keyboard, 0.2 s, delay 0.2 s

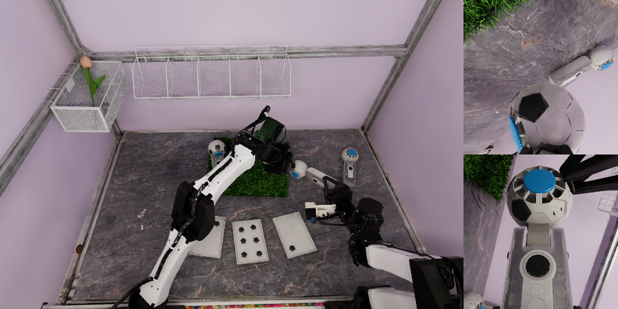R 309 729 479, -29 13 95, -26 -96 5, 47. L 200 723 551, 69 70 17, 33 -52 79, 18. Camera 878, -1 77 64, 100 1 0

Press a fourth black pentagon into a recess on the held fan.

R> x45 L> x6
